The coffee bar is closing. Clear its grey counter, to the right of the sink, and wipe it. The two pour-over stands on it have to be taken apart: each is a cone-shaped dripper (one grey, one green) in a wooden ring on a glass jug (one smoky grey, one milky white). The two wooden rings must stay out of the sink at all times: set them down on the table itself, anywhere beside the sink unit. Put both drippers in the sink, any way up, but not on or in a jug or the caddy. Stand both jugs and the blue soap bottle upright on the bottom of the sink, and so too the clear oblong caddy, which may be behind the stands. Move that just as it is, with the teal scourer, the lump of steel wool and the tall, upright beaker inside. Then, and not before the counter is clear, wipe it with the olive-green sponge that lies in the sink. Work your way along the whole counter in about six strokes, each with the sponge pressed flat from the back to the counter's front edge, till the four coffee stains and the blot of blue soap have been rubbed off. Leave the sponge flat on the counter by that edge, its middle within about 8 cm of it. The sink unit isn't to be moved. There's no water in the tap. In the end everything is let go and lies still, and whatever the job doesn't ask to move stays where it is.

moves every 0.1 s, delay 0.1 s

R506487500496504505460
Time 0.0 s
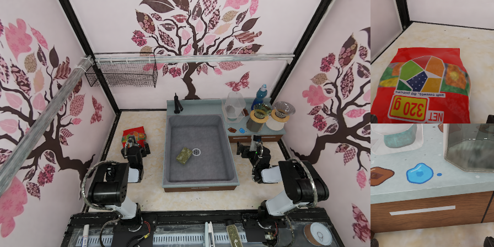C550 R588701380496532595599512500095 L424700378469532590595504531095

R512474501492509509460
R522447504486516517463
R529429507482522522484
R533430503475524524491
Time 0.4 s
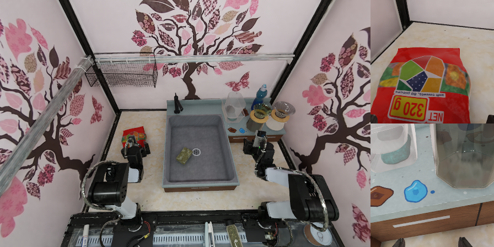C550 R593683383502535594597523490041 L424700378469532590595504531095

R531446494469523525500
R529460489466521525500
R527462487466520524500
R523466488467520525500
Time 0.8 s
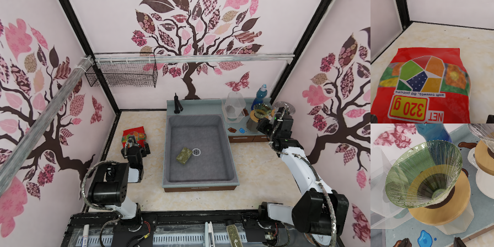C550 R604655388511552584585540465040 L424700378469532590595504531095

R517467488468520526500
R510475486472517522500
R506482486476514518500
R501498481481508512500
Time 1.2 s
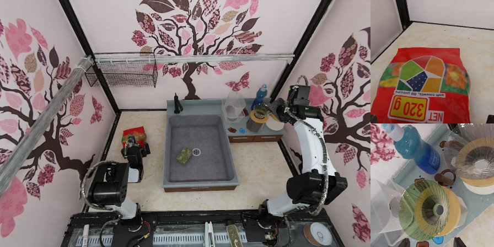C550 R610639392512570570568546443040 L424700378469532590595504531095

R499507481486505508500
R497512482490503505500
R498507489494501503500
R499502494497501502500
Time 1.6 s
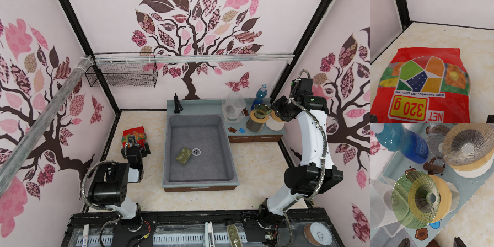C550 R610641388510578562563543435040 L424700378469532590595504531095

R499500497
R500498498
R500497500
R501498501
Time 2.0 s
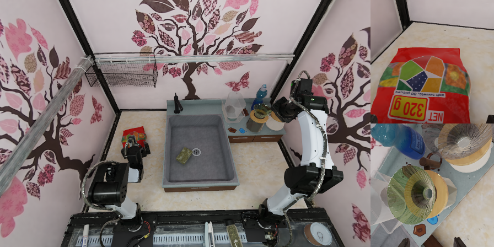C550 R610641386509579560562543434040 L424700378469532590595504531095

R501499502
hold
hold
hold
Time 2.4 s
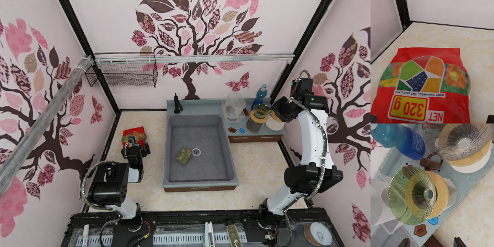C550 R610641387509579560562543434040 L424700378469532590595504531095

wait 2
R503510509
R506521518
R509535529
R510546538500501500500
R509544538
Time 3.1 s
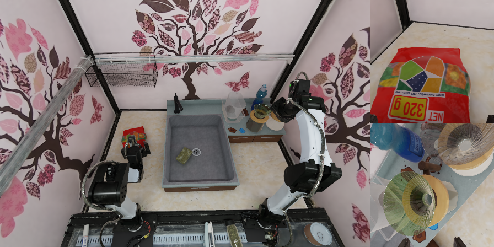C550 R612649392509580559561542433040 L424700378469532590595504531095

R507535534
R505523527504500499500
R504516523504500498500
R503511516503500499500
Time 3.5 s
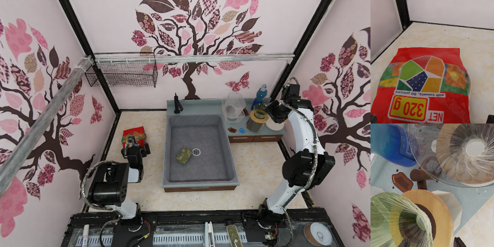C550 R613658400509580559561542433040 L424700378469532590595504531095

R502509510
R502508505
R500507503
R500507502
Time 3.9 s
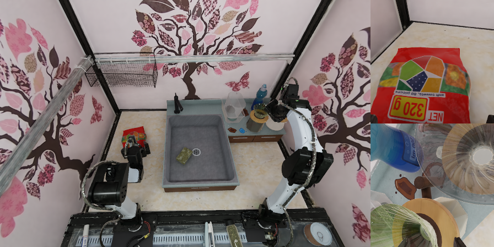C550 R614659402510579560561543434040 L424700378469532590595504531095

R500508502
R500506501
R500503501
hold
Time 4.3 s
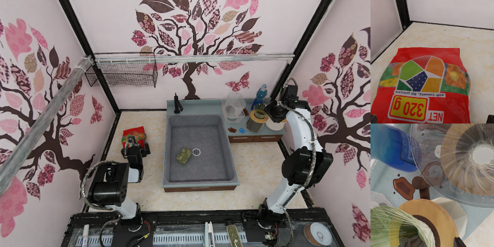C550 R614660402509579560561543433040 L424700378469532590595504531095

hold
hold
hold
R501500499500501499460
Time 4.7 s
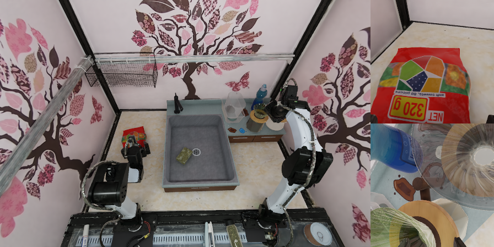C550 R614660403510579560561543434040 L424700378469532590595504531095

R501500499500501499460
R501500499500500500482
R500500498500500500493
R500499499500500500493
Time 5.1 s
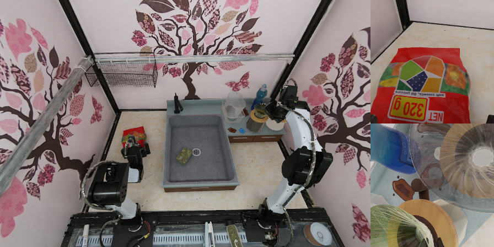C550 R614661403510579560561543433008 L424700378469532590595504531095

R499499499500500500493
R500487499
R500475499
R500462499
R500453501
R499465498
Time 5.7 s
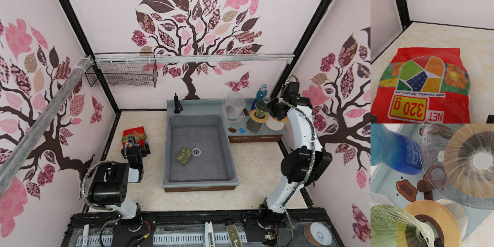C550 R615652404511578561561543434008 L424700378469532590595504531095

R498484495
R498500494497500501493
R499502496
hold
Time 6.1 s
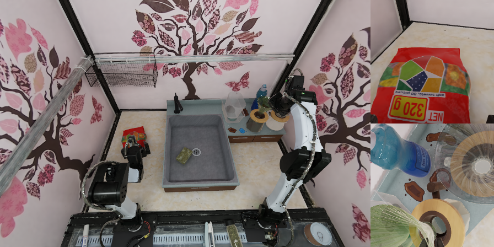C550 R614649402511579560561543433008 L424700378469532590595504531095

R500498501
R500498501
R500497502
R500495502
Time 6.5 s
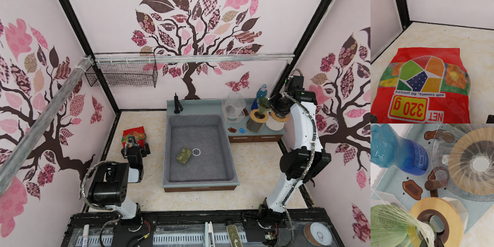C550 R614649402510580559561542433008 L424700378469532590595504531095

R500494502
R500495501
R499497501
hold
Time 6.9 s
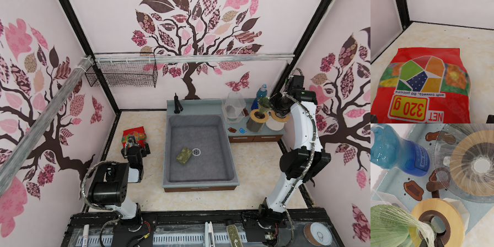C550 R614648403511579560561543433008 L424700378469532590595504531095

hold
R488496493500495500493
R476494486500490500493
R456491474500483500493
R438486462501477500493
R429482455502474500493
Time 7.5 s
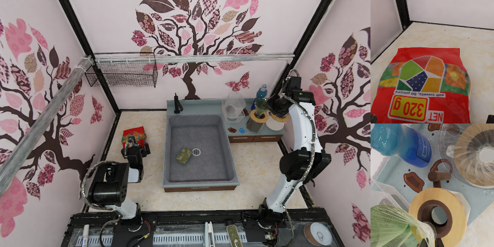C550 R606650398504581558567541438008 L424700378469532590595504531095

R428482453503475500493
R430496454502473500493
R431511455500471500493
R433522458500468500493
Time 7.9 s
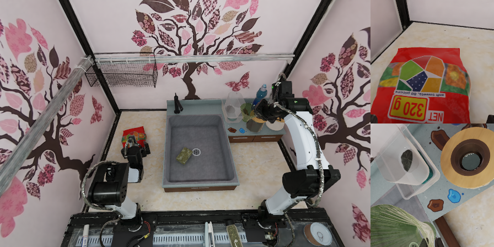C550 R582646383488580559581542459008 L424700378469532590595504531095

R434524463502467500493
R435525465504467501493
R436525465505468501493
R438528465506470502493
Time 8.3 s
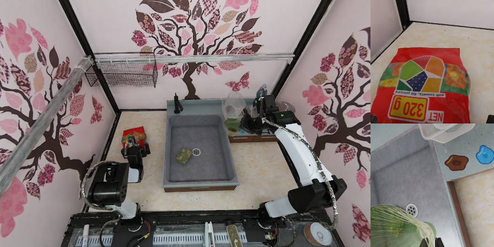C550 R562657370470582549590541486007 L424700378469532590595504531095

R439530465506472502493
R441532466505474503493
R441533467505475503493
R443535468505476504493
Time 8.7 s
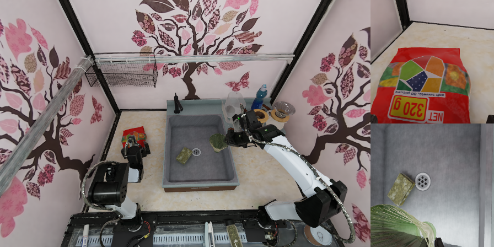C550 R543670357458582538590541511007 L424700378469532590595504531095

R444537467505476504493
R446539468505474504493
R447541470505472505493
R454547476505468505493
